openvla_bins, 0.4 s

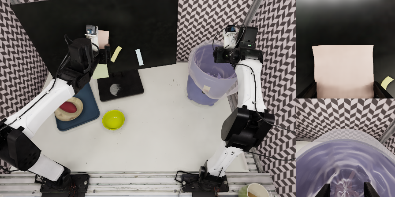R 327 -206 807, -6 -30 95, 100 -5 4, 45. L -208 -225 744, 5 -69 72, 99 12 4, 74. Camera 861, 1 -55 -84

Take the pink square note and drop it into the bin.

96 131 104 132 93 123 124 127 132 118 131 130 129 176
